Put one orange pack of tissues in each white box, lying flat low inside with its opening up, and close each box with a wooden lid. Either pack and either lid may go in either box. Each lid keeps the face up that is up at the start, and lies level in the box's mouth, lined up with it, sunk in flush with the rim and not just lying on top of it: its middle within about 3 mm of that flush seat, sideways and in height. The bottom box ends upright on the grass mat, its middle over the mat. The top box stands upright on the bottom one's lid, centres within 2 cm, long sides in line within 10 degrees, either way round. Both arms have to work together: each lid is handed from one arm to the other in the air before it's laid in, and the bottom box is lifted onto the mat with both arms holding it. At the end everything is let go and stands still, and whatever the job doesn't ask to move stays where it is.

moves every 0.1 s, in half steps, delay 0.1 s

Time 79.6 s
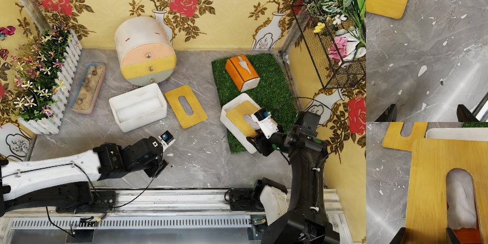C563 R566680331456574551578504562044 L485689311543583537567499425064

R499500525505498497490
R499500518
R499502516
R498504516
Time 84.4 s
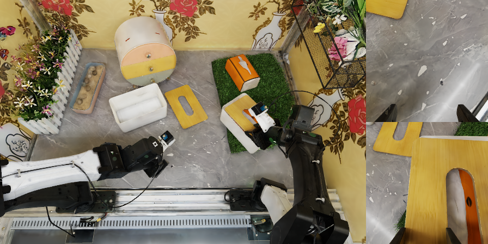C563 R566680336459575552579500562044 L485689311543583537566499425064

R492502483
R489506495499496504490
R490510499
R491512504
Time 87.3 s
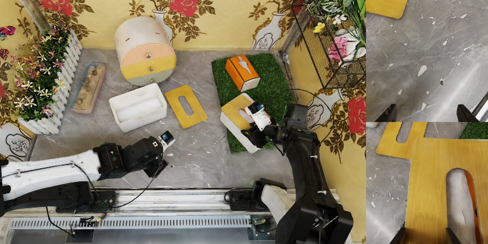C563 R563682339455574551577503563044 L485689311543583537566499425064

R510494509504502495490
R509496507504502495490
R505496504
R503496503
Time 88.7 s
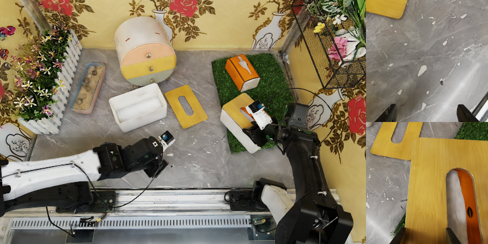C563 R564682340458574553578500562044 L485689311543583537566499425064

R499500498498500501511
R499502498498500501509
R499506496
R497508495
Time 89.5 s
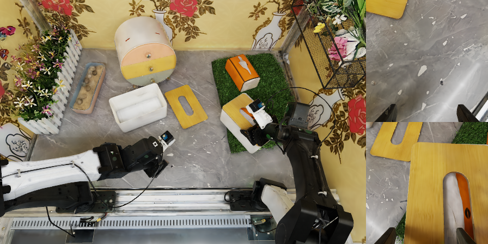C563 R564681340458574553578499562077 L485689311543583537566499425064

R494524498506504508509
R496516501506504508505
R498506506507504506500
R498500506507502504500
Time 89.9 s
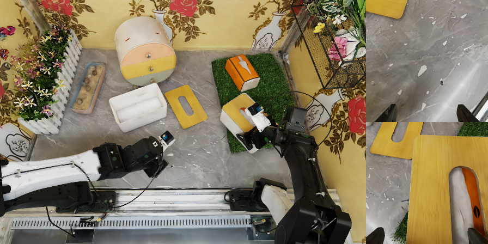C563 R564684339457573554579500562093 L485689311543583537566499425064

R501502504505502504500
R501504504
R504504507
R505506512
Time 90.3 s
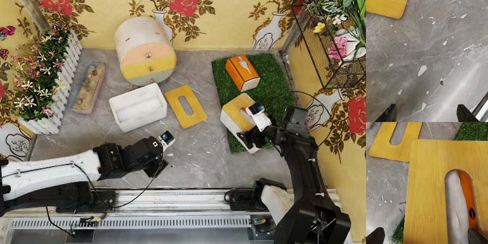C563 R564684340458571556579499561093 L485689311543583537566499425064

R505506510
R505502512
R508502509
R508502509
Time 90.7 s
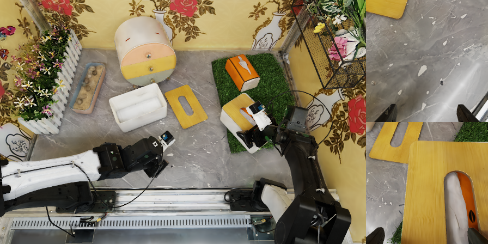C563 R564684341456570556579501562093 L485689311543583537566499425064

R509502507
R509502507
R509502505
R509502505
R509504505
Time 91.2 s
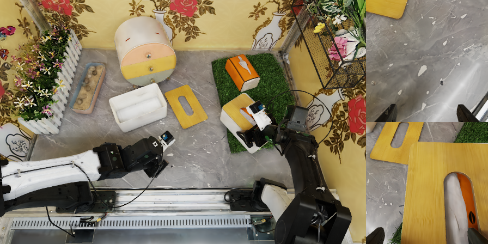C563 R564684341455570555579502562093 L485689311543583537566499425064

R509502505
R507502504
R507502504
R505502504
R505502504
R503502503
R503502503
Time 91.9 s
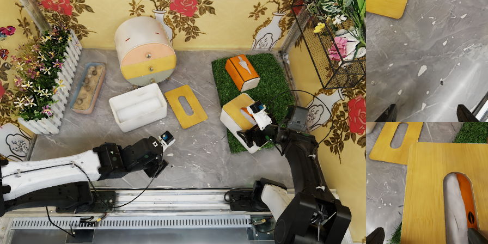C563 R564684342455570556579502562093 L485689311543583537566499425064

hold
hold
hold
hold
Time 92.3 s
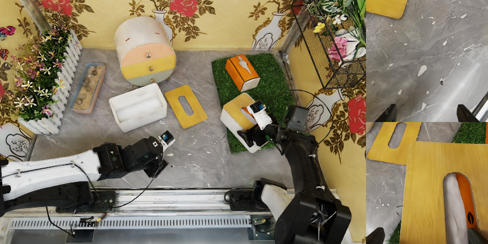C563 R565684342456570556579500561093 L485689311543583537566499425064

hold
hold
R497500495498498501483
R498498491497498503483
R498494487494498507477
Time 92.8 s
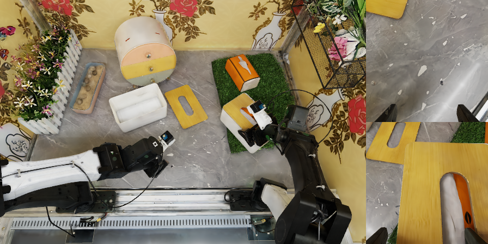C563 R565684343457570557579500561082 L485689311543583537566499425064

R491490481491498510487
R487490480490496512493
R488490484495496509500
R485490487497494510500
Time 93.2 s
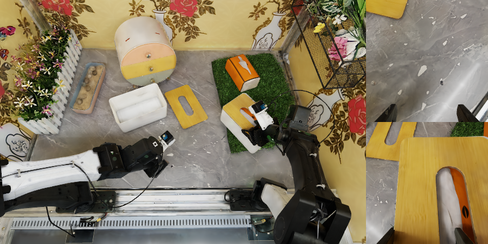C563 R566685342458572555581502559065 L485689311543583537566499425064

R484490489498494508500
R484490489498494508500
R484490489498494508500
R484490491500494508500
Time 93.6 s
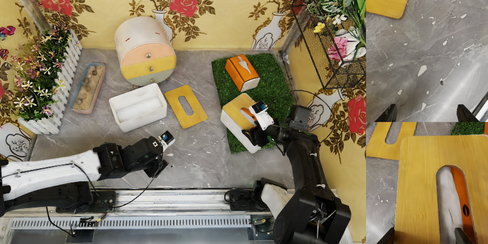C563 R567685341457572555581503559065 L485689311543583537566499425064

R485490494500496508500
R488492497500496506500
R494492500
R496494501
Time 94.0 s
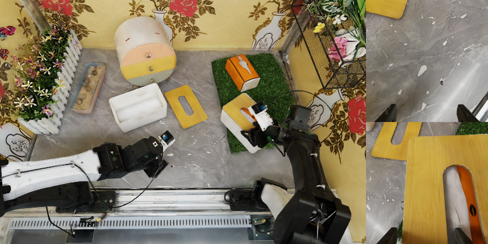C563 R565684340454572553579506560065 L485689311543583537566499425064

R498496501
hold
hold
hold
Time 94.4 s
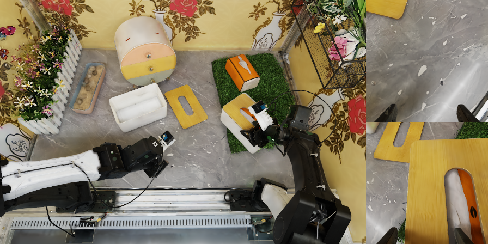C563 R565683340453571553579506561065 L485689311543583537566499425064

R501502502
R502504501
R502504501
R501504502
R501504502
R502504501
R502504501500500500465
R500504500500500500465
R500504500500500500481
R502506501500502500486
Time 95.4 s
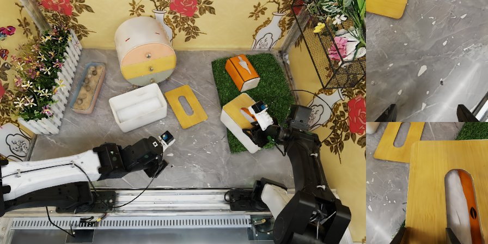C563 R565683340453571553579506561044 L485689311543583537566499425064

R502506501500502500486
R502506501500502500486
R500506500
R500506500
R502506501
R502504501
R500500500
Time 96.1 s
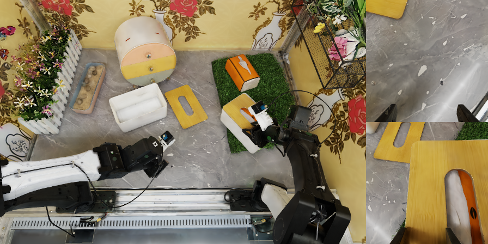C563 R564683340453570554579505562044 L485689311543583537566499425064

R500496500
R500490500
R500482500
R499474496
R500466492
R501458482
R504454472499500498490
R507462462498498493490
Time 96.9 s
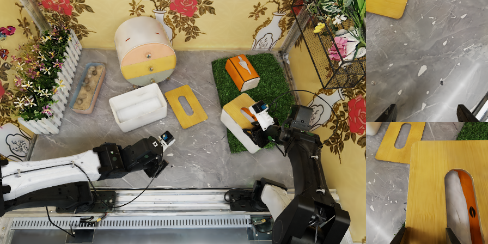C563 R565681339454570554579506561044 L485689311543583537566499425064

R505472460498496493490
R503480459498494491490
R504484466498494493490
R502484471498492493490
